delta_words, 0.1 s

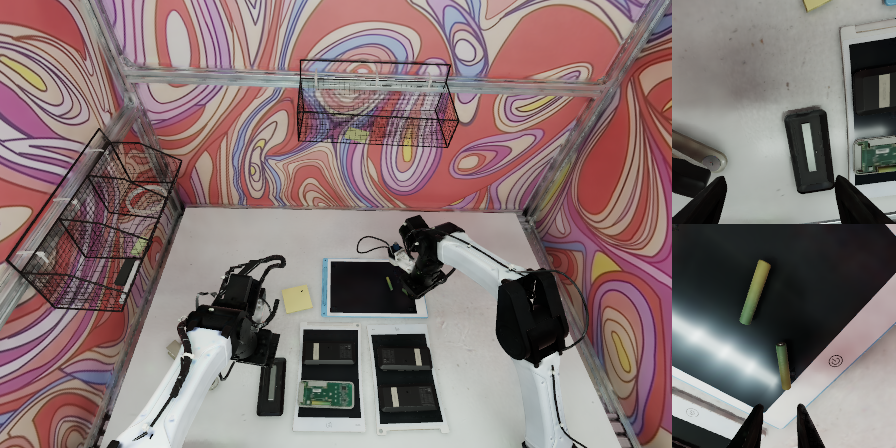R 233 848 511, -2 100 5, 81 -1 58, 25. L -158 777 322, 3 97 24, 99 0 -15, 75. Camera 894, 2 75 66, 100 -3 0

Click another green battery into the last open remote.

R left 9 up 1 away 16 ccw 5 open 1 L right 0 open 1
